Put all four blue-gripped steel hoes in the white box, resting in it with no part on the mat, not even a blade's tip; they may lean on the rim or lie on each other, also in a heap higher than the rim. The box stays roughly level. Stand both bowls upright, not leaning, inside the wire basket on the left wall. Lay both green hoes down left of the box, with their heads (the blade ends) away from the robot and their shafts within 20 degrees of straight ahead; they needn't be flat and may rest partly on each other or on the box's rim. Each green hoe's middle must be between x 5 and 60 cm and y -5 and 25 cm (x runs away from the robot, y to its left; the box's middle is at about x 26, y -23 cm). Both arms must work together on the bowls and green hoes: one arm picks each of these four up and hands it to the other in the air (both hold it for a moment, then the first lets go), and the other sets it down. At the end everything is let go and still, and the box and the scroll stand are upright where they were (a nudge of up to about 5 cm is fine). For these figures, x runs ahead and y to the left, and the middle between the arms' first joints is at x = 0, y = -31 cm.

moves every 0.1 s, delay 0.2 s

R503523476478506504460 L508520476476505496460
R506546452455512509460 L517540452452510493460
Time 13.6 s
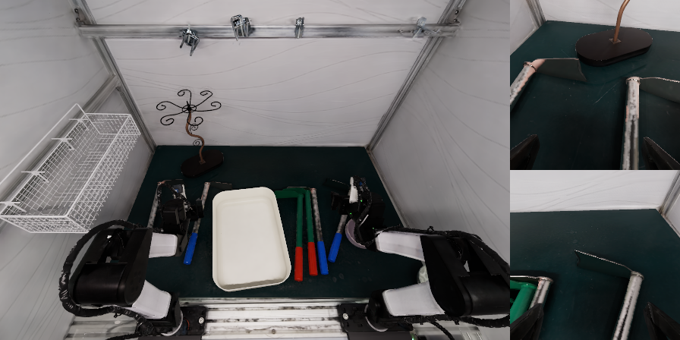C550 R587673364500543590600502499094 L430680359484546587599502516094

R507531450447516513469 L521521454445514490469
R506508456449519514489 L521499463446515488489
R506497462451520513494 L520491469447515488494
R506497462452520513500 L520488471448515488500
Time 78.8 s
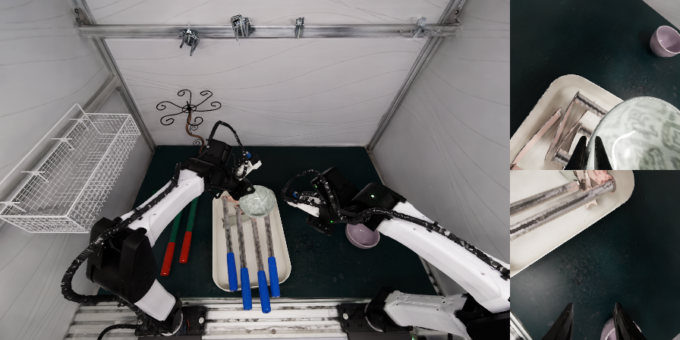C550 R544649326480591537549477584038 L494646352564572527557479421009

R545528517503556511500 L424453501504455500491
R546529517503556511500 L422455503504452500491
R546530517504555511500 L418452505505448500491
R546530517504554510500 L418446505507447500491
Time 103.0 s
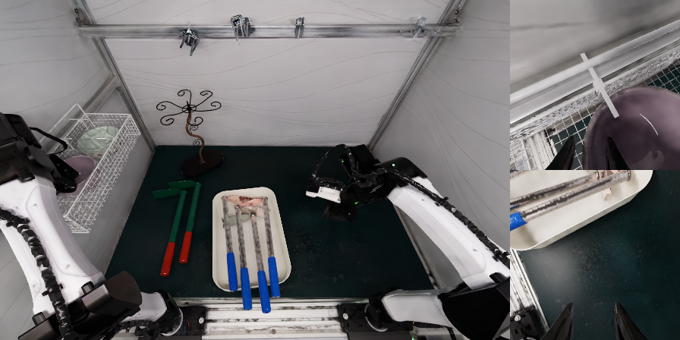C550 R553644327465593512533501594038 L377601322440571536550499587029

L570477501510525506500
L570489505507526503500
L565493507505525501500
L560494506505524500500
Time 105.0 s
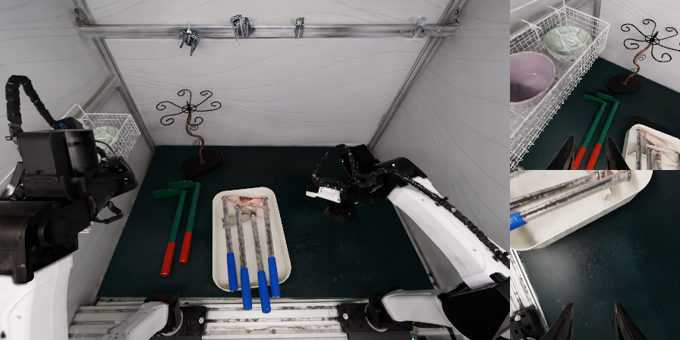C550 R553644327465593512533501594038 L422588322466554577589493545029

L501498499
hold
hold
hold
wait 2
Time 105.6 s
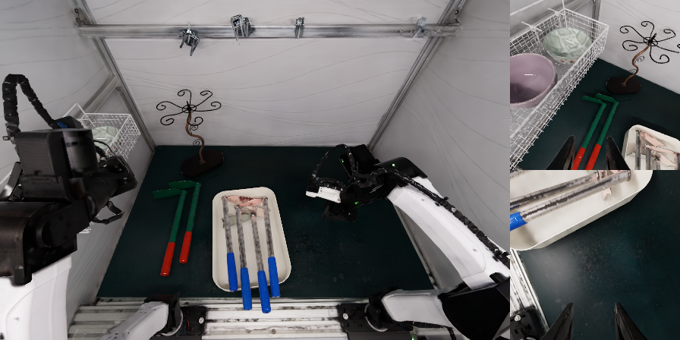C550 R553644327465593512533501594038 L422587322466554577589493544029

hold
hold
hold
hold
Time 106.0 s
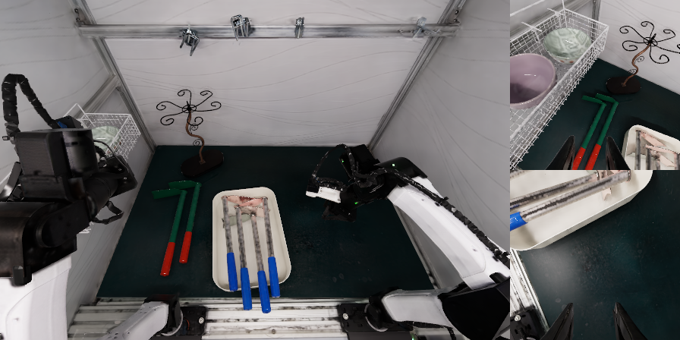C550 R553644327465593512533501594038 L422587322466554577589493544029

hold
hold
hold
hold
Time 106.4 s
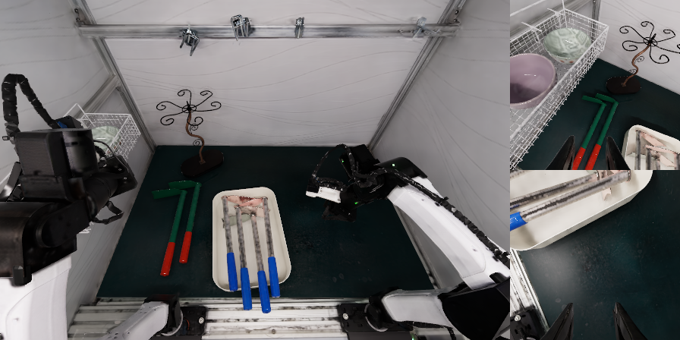C550 R553644327465593512533501594038 L422587322466554577589493544029

hold
hold
hold
hold
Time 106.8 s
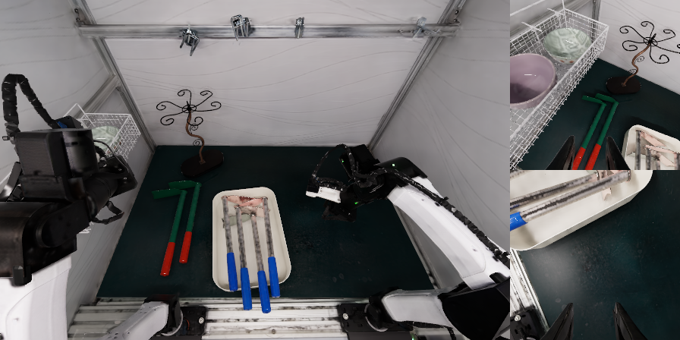C550 R553644327465593512533501594038 L422587322466554577589493544029

done
